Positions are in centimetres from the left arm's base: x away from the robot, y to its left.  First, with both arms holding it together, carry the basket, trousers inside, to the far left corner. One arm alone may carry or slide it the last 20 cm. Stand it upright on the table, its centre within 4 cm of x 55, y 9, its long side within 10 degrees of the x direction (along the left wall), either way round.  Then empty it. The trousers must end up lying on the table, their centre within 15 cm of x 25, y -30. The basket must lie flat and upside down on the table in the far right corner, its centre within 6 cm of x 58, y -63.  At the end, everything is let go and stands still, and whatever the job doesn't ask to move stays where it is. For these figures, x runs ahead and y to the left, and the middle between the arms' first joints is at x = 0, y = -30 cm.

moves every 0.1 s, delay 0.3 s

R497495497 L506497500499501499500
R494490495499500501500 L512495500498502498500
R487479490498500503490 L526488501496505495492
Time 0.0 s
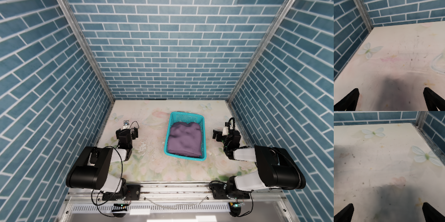C550 R604685357511550586599500487095 L429677358470539587595519524095

R482470486497500505490 L535479504496506492492
R485474487496501504494 L531477505497504492495
R486475486494502505489 L531481503495504491491
R486477485492503505489 L533487499491504491491
R483472482492503505494 L539485499490505490495
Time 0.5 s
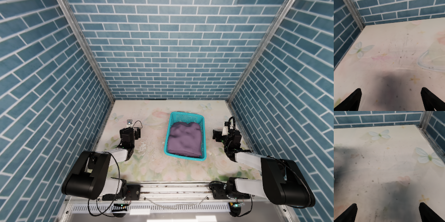C550 R599679354507551586600502490085 L438674358478544587597517516088

R489475486494504504500 L530485499493504492500
R489478484493504504489 L530485498493503492492
R488481481492504505489 L532486497492504491492
R483475479492504505494 L540480499492505490495
R489475484495504504500 L532481500494504491500
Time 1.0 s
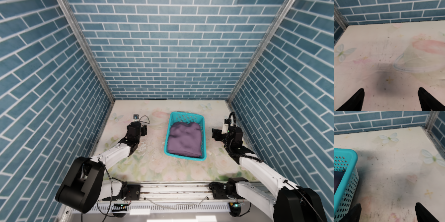C550 R591668349503555583599508492072 L451669360489552584599509507078

R488479482494505504491 L531484499493504491492
R486487478493505505491 L533488497491505491492
R479486475492504506494 L541485499490506490500
R486485481495504505500 L533488499492505492500
R486488480495506505490 L533492498492505492488
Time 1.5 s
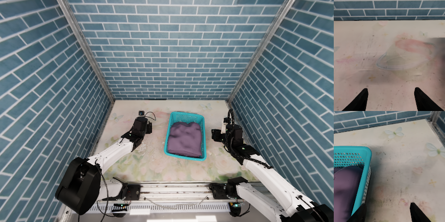C550 R582662342498563577599513492055 L465662360501561580600499499065

R483493477494506506491 L535496497490505492488
R477494474494505507495 L542495499490507491493
R486492481496506506500 L535493500493505491500
R491491484497507505491 L529496499494504492482
R493491487498507504491 L525498498494503493483
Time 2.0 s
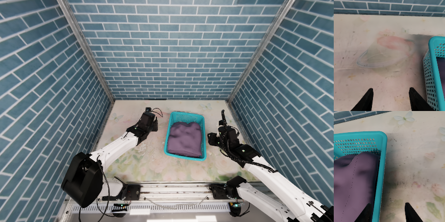C550 R572661334492570571598519492046 L479659360513567573599490492053

R491491488499506504495 L525497500494504494491
R492491490500505504500 L523496500495503494500
R496491493500506503500 L519495501497503495500
R498490496501505502500 L515496500498502495500
R499489497501505502500 L514496501498502496500
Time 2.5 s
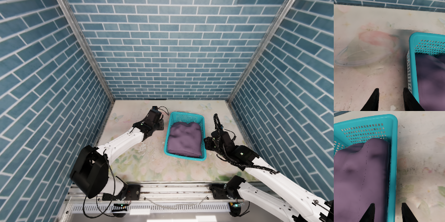C550 R564662326488574566596525490037 L490660360523571566597481487037

R499490498501505501500 L513495502498501496500
R498490497501504501500 L514494502498502496500
R498490498501504501500 L514494502499502496500
R499491499501504501500 L512495501499501497500
R501491501502504500500 L509495501
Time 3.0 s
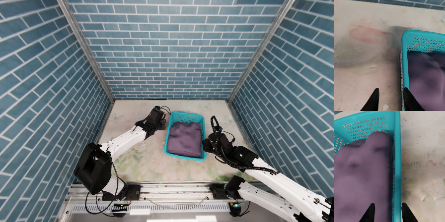C550 R562662323486575564595527488037 L494660360527573563596477485037

R503491502502503499500 L507494502
R504490503503503499500 L505493502
R504490503503503499500 L504493503
R504490503503503499500 L504493503
R504490503503503499500 L504493503
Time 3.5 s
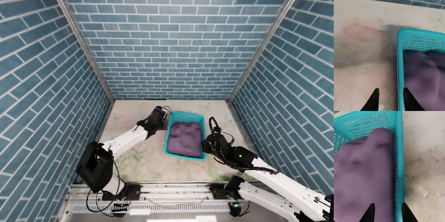C550 R560662322486576563595529487037 L496661360529573562596475485037

R504490503503503499500 L504493502
R504490503503503499500 L504494502
R504490503503502499500 L504494502
R503490503503502499500 L504494502
R503490503503502499500 L504494502
R503490503503502499500 L504494502
R503490503503502499500 L504494502
R503490503503502499500 L503496501
R503490503503502499500
R503490503503502499500
R503491503502502499500
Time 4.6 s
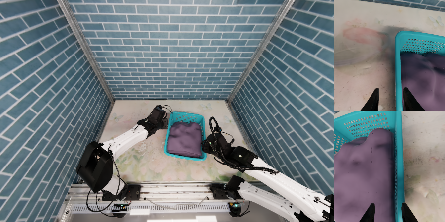C550 R561662322486576564595529486037 L497659360530572563595474485037

R503494502
R502497501
R502500500
hold
hold
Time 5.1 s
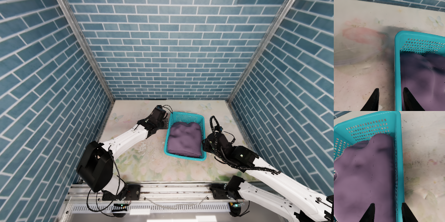C550 R561660323487575565595528486037 L497659360530572562595474485037

hold
R502500500 L501501500
R503500500 L503501500
R506501499 L507502501500501500500
R509503498500502500500 L510503501
R510507498 L513506503500501500500
R511514499 L514509504501501500500
R508526501 L513515507
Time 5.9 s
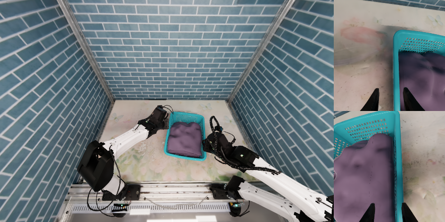C550 R562659323488574566595529485037 L499660360530573561595474484037

R504532505499500499500 L512519510
R497536509 L510524513503499499500
R494535512 L508528514503499499500
R493527511 L504522511503499499500
R492522511501497502500 L502522508503499499500
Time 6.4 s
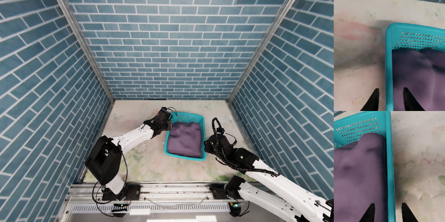C550 R565666324491575566594527481037 L505667361531574559595474482037

R492519510502497502500 L502519507
R493521509501497502500 L502519507
R495519505500497501500 L500517505
R495515505500497502500 L499516503
R495513504500497502500 L498514502
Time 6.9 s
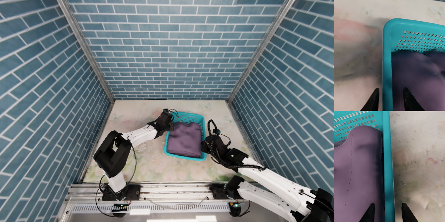C550 R564675327492575566595527481037 L508674365532573560595473481037

R495514504500497502500 L498515501
R495513502500497502500 L498513501
R496511501500497502463 L497512500500499501463
R496509500500497502463 L497511499500499501463
R497508499499497501485 L496510498499499501485
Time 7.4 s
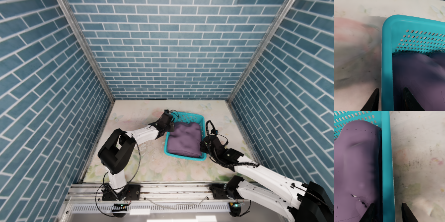C550 R563678329492575566595527481037 L509677366533572561594473481037

R495506499499497502487 L498508496499500501487
R495505499499497502487 L499506496499500501487
R496503499499497502487 L498505496499500501487
R496502500499497502490 L499504496
R495501500499497502490 L499502496
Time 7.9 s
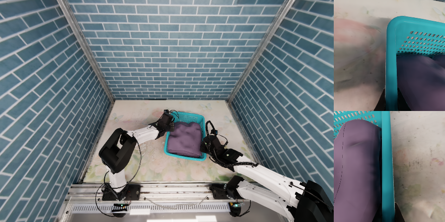C550 R564678329493574566595526481014 L508678367531572562595474483013

R495501499499497502490 L499502496
R495501499499497502490 L499503496
R495501500499497502490 L499502496
R496501500499497502490 L499503496
R495501499499497502490 L499502496
R495501499499497502490 L499502496
R495501500499497502490 L499502496
R496501500499497502490 L499503496
R495501500499497502490 L499502496
R495501499499497502490 L499503496
R495501500499497502490 L499503496
R495501500499497502490 L499502496
R495501500499497502490 L499503496
R495501499499497502490 L499503496
R496501499499497502490 L499502496
R496501499499497502490 L499502496
R495501500499497502490 L499503496
R495501499499497502490 L499503496
R496501500499497502490 L499502496
R496501500499497502490 L499503496
R495501499499497502490 L499502496
R495501499499497502490 L499503496
R495501499499497502490 L499503496
R495501499499497502490 L499502496
R495501499499497502490 L499503496
R494495500499497502490 L498497497
R494490500499497502490 L496491497
R492475502500497502490 L493476498
R490461504500497502490 L490462499500499500490
R485448508501496502490 L483447502
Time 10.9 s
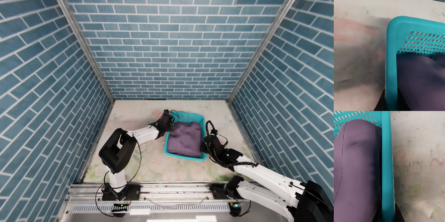C550 R564678329492575566595526481014 L508678367531572562595474483013

R480438513504496502490 L478433506504499500490
R470443519507495502490 L469435511506498500490
R462454521507495502490 L461446512506498501490
R465469518506496502490 L464461510505499501490
R463479517506496502490 L463472510505499500490
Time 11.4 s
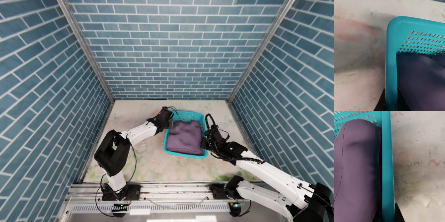C550 R560664330491578561595525482014 L503666367529575559595473487013

R462482518506496502490 L462475511506499499490
R456483522507495501490 L456476513507498499490
R466483519508496501490 L466475511508499498490
R466485519508496501490 L466476511509499498490
R465485518508496501490 L465477511509499498490
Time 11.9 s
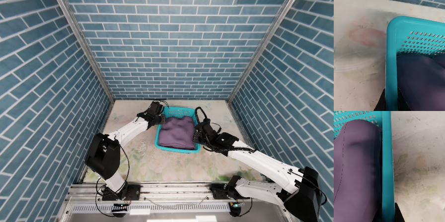C550 R546661336487579559595526486014 L488662370526578557596475491013

R457485522508495500490 L457479513509498498490
R465485519508496500490 L466477512510499498490
R465485519508497501490 L466476512510499498490
R465485518508497500490 L465476513510499498490
R457485521508496500490 L458477515510498498490
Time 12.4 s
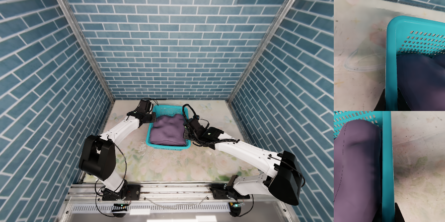C550 R533661341484579559596527490014 L473663373522578558597475496013

R466485517508497501490 L467477512510499498490
R466486517508497501490 L468478511510499498490
R465486517507497501490 L466478512510499498490
R457486520507496500490 L458478514510498498490
R466487517507497501490 L468478512509499498490
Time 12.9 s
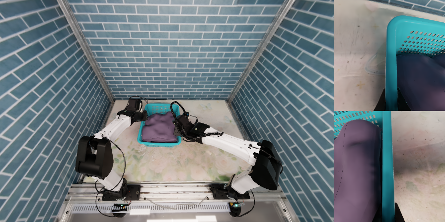C550 R521662346481579559596527494014 L460663376520578559597475499013

R467487516506498501490 L470479513509500498490
R467487517506498500490 L469480515509500498490
R458488521506498501490 L461480517509500498490
R467490517506499501490 L471479517509501499490
R468491516506499502490 L473481517509501499490
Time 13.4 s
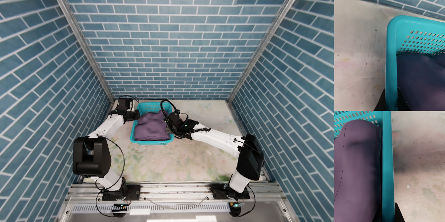C550 R507661351479578558596526500014 L445663377518578561597474505013

R468492517505499501490 L470483517508501499490
R463493519505499501490 L466484518508501499490
R460502518505499502490 L464491518509501499490
R463509516505499502490 L467499516508501499490
R475506512505500501490 L480497514508502499490
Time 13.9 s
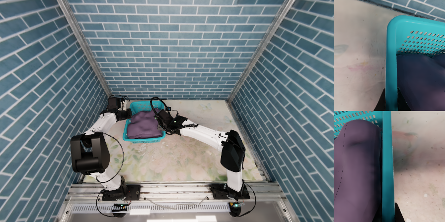C550 R493663358476578558596526504014 L430664381515577562596474508013

R480514510505501501490 L485504515509503499490
R483519509506501501490 L488509515510504499490
R485516509506501501490 L491505514511504499490
R485522508506501501490 L490511513510503499490
R485524508506502501490 L491514513510504499490
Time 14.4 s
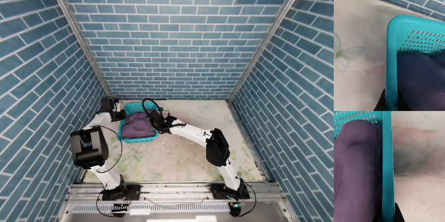C550 R484671361475578557596527506014 L420672383513578561596475511013

R486523507506502501490 L492511513510504499490
R487524505504501502490 L493514510508503499490
R492515501502501502525 L496511505505503500490
R495508497500500501525 L498510501503502500490
R500496494500500501521 L498510500502502500490
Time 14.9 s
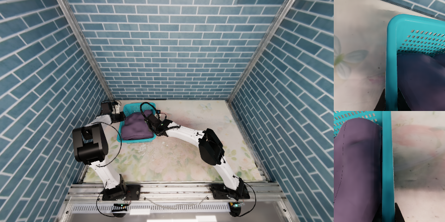C550 R480678364475575561596526506014 L416678387515574566596473508013

R505483490 L498510499
R508470487 L498510499
R511456484 L498510499
R512444483 L498510499
R510439486500500506500 L497508500
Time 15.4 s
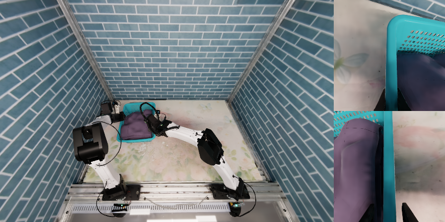C550 R479678364475575561596527507038 L416678387515573566596473507013

R508440490500500509500 L495506500
R504455496498500514500 L490502503
R500468501497499518500 L486497506
R497481508496498522500 L479494512497499500490
R494490513495498526500 L473491514497498500490
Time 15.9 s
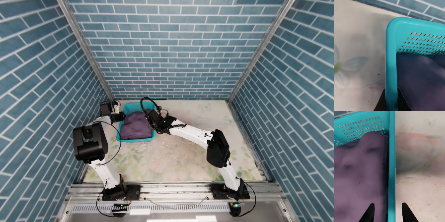C550 R481661359469574559594532509038 L416678389517570569596473504013

R490491515496498528500 L468491517497497500490
R484487515497497531500 L466491518497496500490
R481481513498496533500 L465492520497497500490
R480476514498496534500 L466492521498497500490
R480474515498496534500 L466493521498497500490
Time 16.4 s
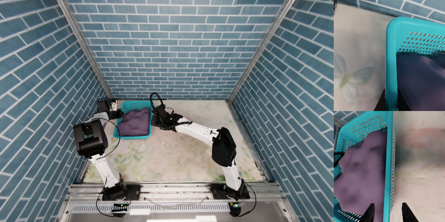C550 R480663363451570552583555506038 L408678396519571568596473502013

R480475516499496534500 L467494520498497500490
R481484516498496533500 L469495518498498500490
R481496516497496532500 L470496516497498500490
R480510518496495531510 L475496511497498500490
R480520519495495530510 L479497507497498500490
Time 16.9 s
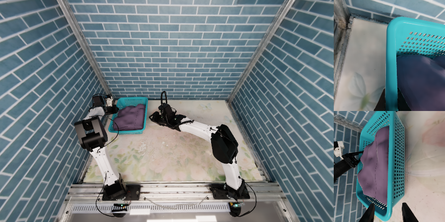C550 R474659369426549547558581506038 L396678407518570569596473503013

R482522517495495528512 L486497500496497500490
R485515514496496526507 L490497497496497500490
R488504512498497524500 L492497495497497500490
R491492508501498519500 L492497494497497500490
R492486509502498517506 L492497494497497500490
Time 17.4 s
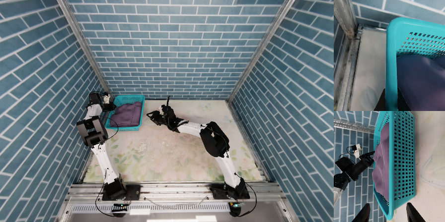C550 R468668376414529541532595500052 L391678413518570569596473502013

R493484510503499516506 L493497494497497500490
R494488511503499514500 L492497494497497500490
R497497510501500512500 L493497494497497500490
R498501508500500510500 L493497494497497500490
R498500508500500510500 L492497494497497500490
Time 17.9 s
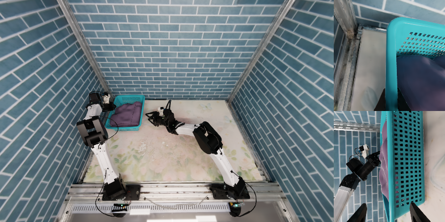C550 R464670379408512538513599498060 L391678413519570569596473502013

R497499508501499510500 L492497494497497500490
R499496507502500509500 L492497494497497500490
R501496506502500507500 L493497494497497500490
R502496504501501505500 L492497494497497500490
R502495504502501504500 L493497494497497500490
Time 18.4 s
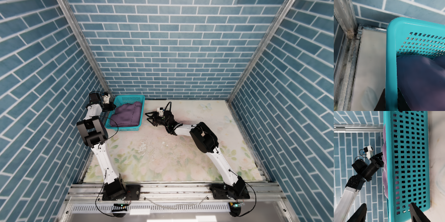C550 R462672380407505537504600496060 L391678413519570569596473502013

R502496504502501503500 L493497495497497500490
R502497504502501503500 L493497495497497500490
R502497504502501502500 L493497495497497500490
R502497504502501502500 L493497494497497500490
R502497504502501502500 L493497494497497500490
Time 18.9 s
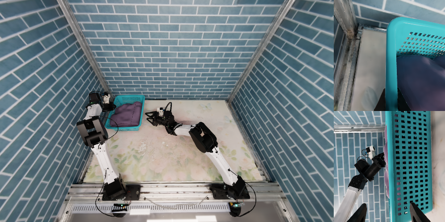C550 R462672381407504536502600496060 L391678413519570568596473502013

R502497504502501502500 L493497494497497500490
R502497504502501502500 L493497495497497500490
R502498504502501502500 L493497495497497500490
R501500503 L493497495497497500490
R500502501 L493497494498497500490
R500502500 L494497495498497500490
L494497495498497500490
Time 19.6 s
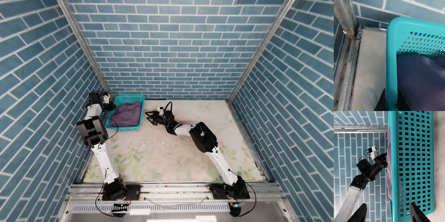C550 R463670382407501537501600498060 L390678413519571568596473502013

L493497494498497500490
L494497494498497500490
L494497495498497500490
L494497495498497500490
R499502500 L494497495498497500490
R499503500 L493497494498497500490
R500502500 L493497494498497500490
L494497495498497500490
L494497495498497500490
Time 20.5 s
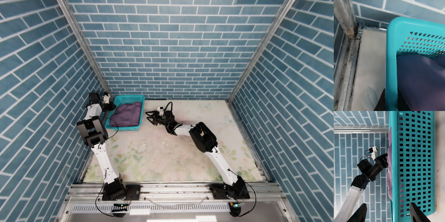C550 R463671382407501537500600498060 L390678413519571568596473502013

L494497495498497500490
L494497495498497500490
L494497495498497500490
L494497495498497500490
L495497495498497500490
L496498496498498500490
L498495495498498500523
L498491494498498500523
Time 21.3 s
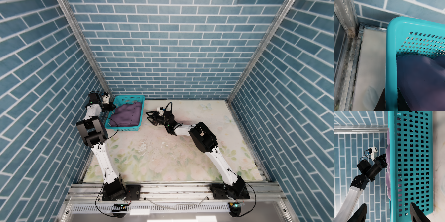C550 R463671382407501537501600498060 L389678413518571568596473503013

L499479489498498501519
L505464488501501502500
L508444482502502504500
L508424477504502506500
L508432483505503506500
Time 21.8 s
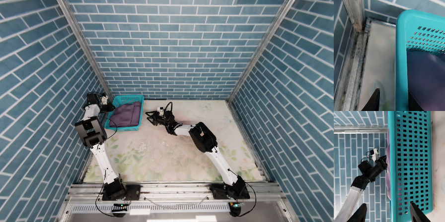C550 R463671382407501537501600498060 L387680409516575565596472508035

L517439481503504507500
L525451478499505507500
L537464475495506507505
L546469474494507508505
L549475479494507508500
